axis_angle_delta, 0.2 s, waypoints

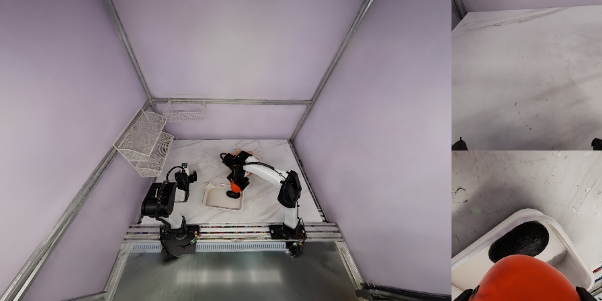R 228 -19 133, -8 0 -100, -68 -73 6, 74. L 366 327 60, 90 13 -42, 10 -99 -8, 93. Camera -130 68 890, 64 -2 -77, -1 -100 2

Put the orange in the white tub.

right position: -3.0 0.5 0.5; rotation: -0.68 0.43 -0.59 2.3; gripper: 6.9
left position: 0.0 0.0 0.0
